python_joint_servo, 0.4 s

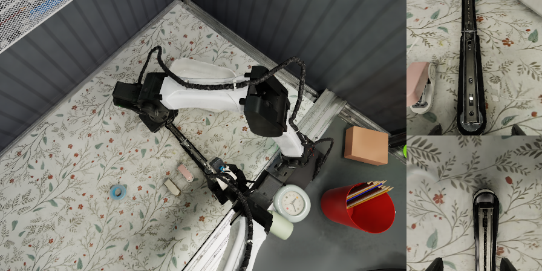R joints 28 123 104 -62 6 35, 405 -107 74, 16 -2 -99, -14 -99 0, 43. L joints -85 116 74 -32 -50 -68, 162 -94 63, 78 -12 -61, -17 -99 -2, 59. Camera 139 -8 760, 18 -21 -96, -76 -65 0
right.servo_j([0.488, 2.154, 1.812, -1.087, 0.100, 0.619])
right.gripper.move(0.043)
left.servo_j([-1.488, 2.018, 1.294, -0.560, -0.874, -1.181])
left.gripper.move(0.059)

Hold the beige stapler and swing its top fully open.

right.servo_j([0.618, 2.180, 1.876, -1.246, 0.008, 0.758])
right.gripper.move(0.044)
left.servo_j([-1.458, 1.918, 1.281, -0.637, -0.823, -1.179])
left.gripper.move(0.048)
